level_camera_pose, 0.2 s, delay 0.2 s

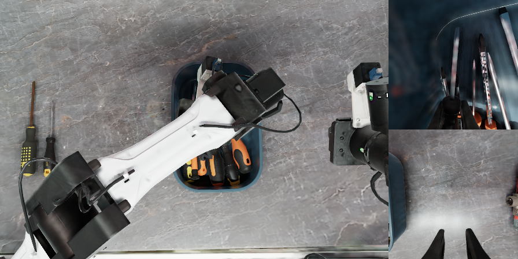R 249 653 98, -6 94 33, 100 5 4, 28. L -5 746 129, -30 94 13, 94 32 -12, 20. Camera 777, 0 99 16, 100 0 0
R562663275494594533600505504028 L499687282470594513594532488020

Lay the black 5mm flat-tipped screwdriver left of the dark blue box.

L501680281475595517596527489000
